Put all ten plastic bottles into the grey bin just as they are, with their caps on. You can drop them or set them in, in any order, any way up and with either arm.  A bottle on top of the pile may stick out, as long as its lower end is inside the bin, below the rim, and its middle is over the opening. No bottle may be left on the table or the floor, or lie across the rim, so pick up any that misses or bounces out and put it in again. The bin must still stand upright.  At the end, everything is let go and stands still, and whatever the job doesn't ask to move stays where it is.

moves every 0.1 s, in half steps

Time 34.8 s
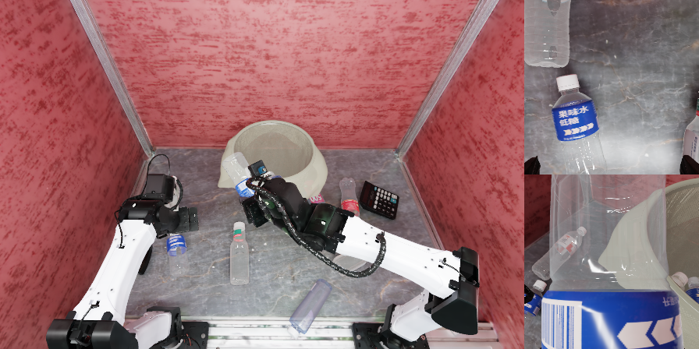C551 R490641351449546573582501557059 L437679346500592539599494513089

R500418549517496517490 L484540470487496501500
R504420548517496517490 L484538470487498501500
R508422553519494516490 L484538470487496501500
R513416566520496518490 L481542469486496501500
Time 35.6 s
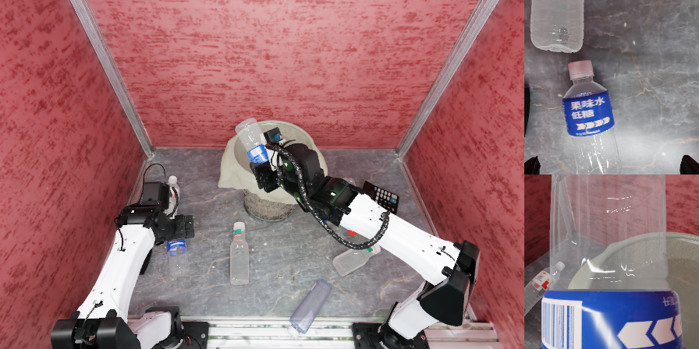C551 R498630371449534579584500554059 L432685342498594535599497516089

R519436559523496519490 L486536469487496501500
R513446559523494519490 L488534470487496501500
R508454559523490521490 L488534470487496501500
R509466565523490521490 L486534469487496501500
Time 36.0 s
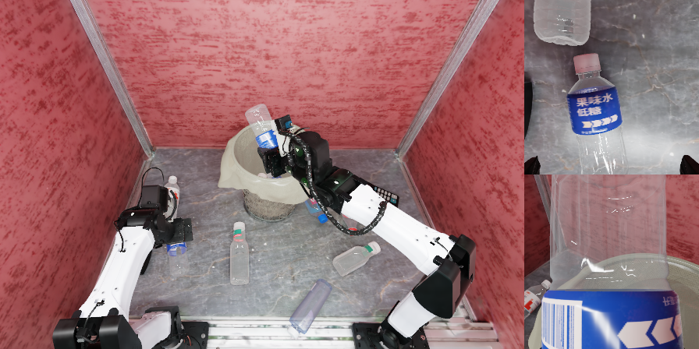C551 R503628382449527582585501553059 L431688341497594533599497517089

R509474556520492518490 L486532471487496501500
R505484545519492516490 L489528472487498501500
R497486531519490514490 L492526473487498501500
R496484527519490514490 L493528472487498501500
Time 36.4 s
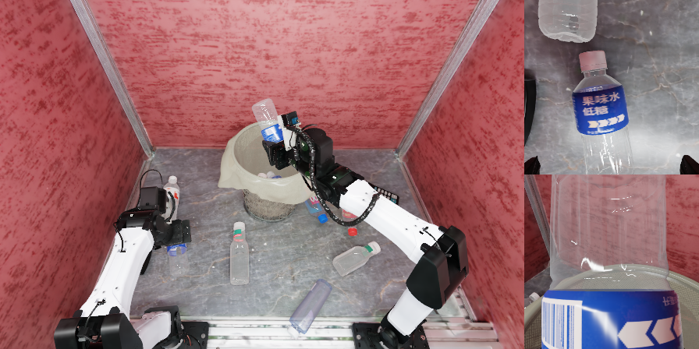C551 R506631390448521583585503552059 L429689341496595532598498518089

R497484525518492512490 L493528471487498501500
R498480522515494511490 L493528471487496499500
R496476512514494509490 L493524472488496498500
R497476510514494509490 L496524474488498498500
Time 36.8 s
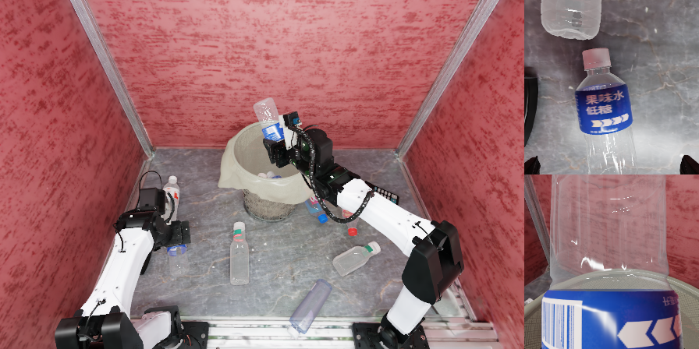C551 R506633394448518583585503553059 L429690340495595531598499518089

R499478509513494510490 L498524473488498498500
R501484513512494508490 L499524475488498498500
R501488513511496506490 L498522473488498498500
R500488511511496506490 L496522474488498498500
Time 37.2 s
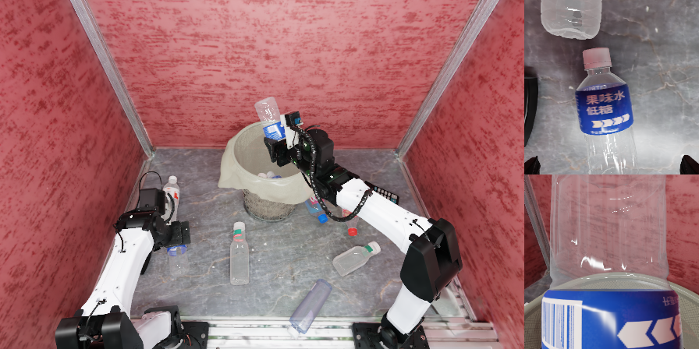C551 R507634396447515584585503553059 L428690340495595531598499518089

R498484505511496506490 L498522473488498498500
R499480503509494507490 L499522475488498498500
R498476501509494505490 L500518478491498499500
R497476499509496505490 L500510483493498498500
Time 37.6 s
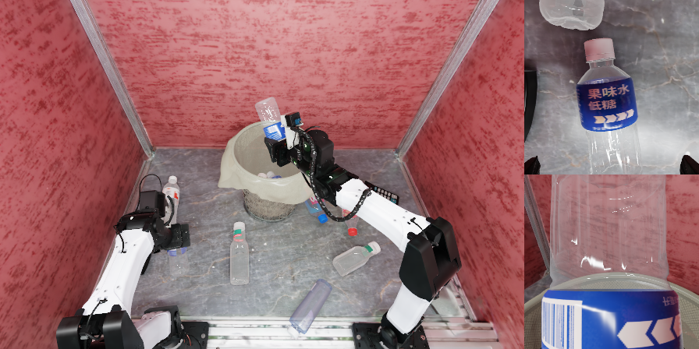C551 R507634397447515584585503553059 L428693338495596528598499519089

R497478499509496505490 L501506487493498498500
R497478499509496505490 L501502491
R497480499508496503490 L502502495
R499486498505496502490
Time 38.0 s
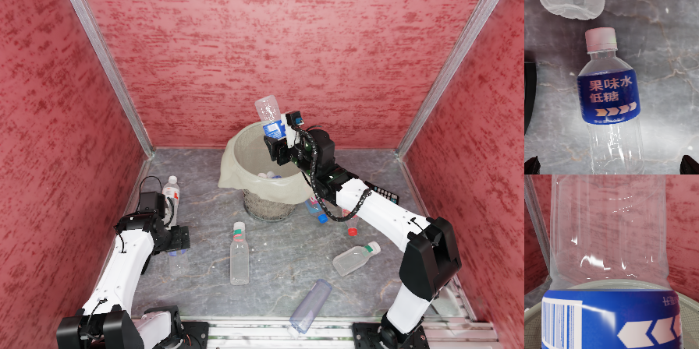C551 R507632397446511583584503554059 L428693336495596526598500519089

R499492498
hold
hold
hold
